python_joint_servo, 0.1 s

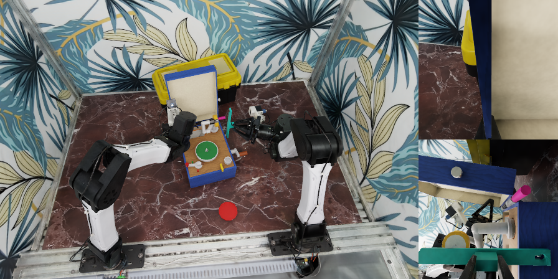R joints 2 122 46 82 -69 94, 406 -135 132, 33 95 3, 0 3 -100, 23. L joints -38 110 66 12 -45 -24, 459 92 131, 90 17 -40, 19 -98 0, 4. Camera -139 -7 882, 55 -3 -84, -8 -100 -1
right.servo_j([0.028, 2.134, 0.803, 1.424, -1.205, 1.649])
right.gripper.move(0.023)
left.servo_j([-0.667, 1.924, 1.144, 0.212, -0.779, -0.426])
left.gripper.move(0.004)

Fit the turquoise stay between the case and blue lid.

right.servo_j([0.037, 2.132, 0.797, 1.426, -1.193, 1.656])
right.gripper.move(0.000)
left.servo_j([-0.672, 1.925, 1.143, 0.208, -0.783, -0.424])
left.gripper.move(0.000)
